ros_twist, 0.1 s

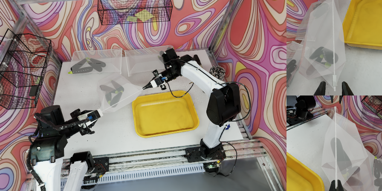R 296 -22 237, -24 91 -33, 76 39 52, 2. L 173 204 254, 61 -61 -51, -79 -37 -49, 19. Camera -114 14 865, 50 -3 -86, -10 -99 -3

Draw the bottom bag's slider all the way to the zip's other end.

right_twist: {linear: {x: 0.004, y: 0.004, z: -0.002}, angular: {x: -0.01, y: 0.03, z: 0.02}}
right_gripper: {position: 0.000}
left_twist: {linear: {x: 0.000, y: 0.000, z: 0.000}, angular: {x: 0.00, y: 0.00, z: 0.00}}
left_gripper: {position: 0.020}
